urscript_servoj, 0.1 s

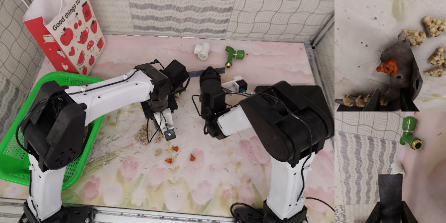R joints 27 119 45 59 33 88, 468 -162 85, 97 -12 -22, -24 -16 -96, 26. L joints -43 124 95 -53 -8 117, 337 14 37, 17 0 -99, -34 94 -6, 28. Camera -3 -23 711, 45 2 -89, 1 -100 -2
servoj([0.4762, 2.0686, 0.7815, 1.0373, 0.5845, 1.5291]) # right
rq_move(180) # right
servoj([-0.7557, 2.1703, 1.6580, -0.9307, -0.1396, 2.0402]) # left
rq_move(175) # left

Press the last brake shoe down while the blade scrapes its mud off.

servoj([0.4762, 2.0686, 0.7815, 1.0373, 0.5833, 1.5291]) # right
rq_move(255) # right
servoj([-0.7406, 2.1666, 1.6506, -0.9831, -0.1682, 2.0363]) # left
rq_move(255) # left
